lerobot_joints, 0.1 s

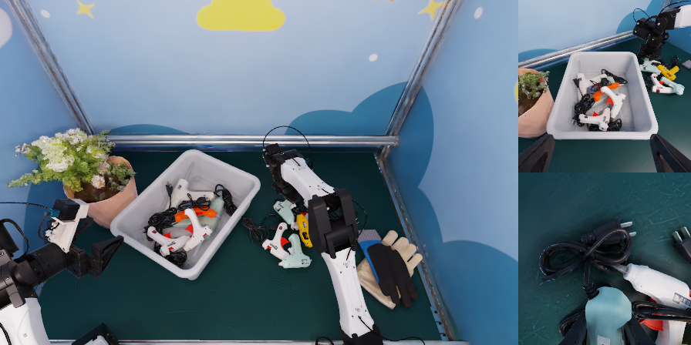R joints 22 139 122 -65 22 64, 488 -185 50, 25 -31 -92, -72 -70 4, 32. L joints 38 43 67 -75 57 46, 188 275 324, 79 -45 -43, -50 -87 1, 91. Camera -136 -52 895, 65 -1 -76, 0 -100 1
{"right_j1.pos": 21.8, "right_j2.pos": 138.7, "right_j3.pos": 121.7, "right_j4.pos": -65.3, "right_j5.pos": 22.2, "right_j6.pos": 64.3, "right_grip.pos": 35, "left_j1.pos": 37.7, "left_j2.pos": 43.3, "left_j3.pos": 66.9, "left_j4.pos": -74.5, "left_j5.pos": 56.7, "left_j6.pos": 45.8, "left_grip.pos": 99}

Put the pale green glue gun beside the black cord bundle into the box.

{"right_j1.pos": 22.4, "right_j2.pos": 135.5, "right_j3.pos": 133.5, "right_j4.pos": -74.6, "right_j5.pos": 21.3, "right_j6.pos": 58.6, "right_grip.pos": 0, "left_j1.pos": 37.7, "left_j2.pos": 43.3, "left_j3.pos": 66.9, "left_j4.pos": -74.5, "left_j5.pos": 56.7, "left_j6.pos": 45.8, "left_grip.pos": 100}
